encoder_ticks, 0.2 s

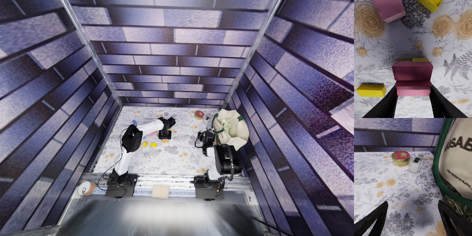R joints 3 88 19 42 11 1, 369 -327 79, 89 -17 -43, -16 -98 7, 94. L joints -41 127 101 -65 1 -42, 320 28 38, -1 0 -100, 1 -100 0, 58. Camera -126 -69 894, 63 0 -78, 2 -100 2
2078,3049,2265,2529,2176,2063,94,1579,3498,3200,1314,2058,1573,58

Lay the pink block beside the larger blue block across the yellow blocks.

2078,3049,2265,2529,2176,2063,94,1582,3501,3198,1318,2058,1576,51
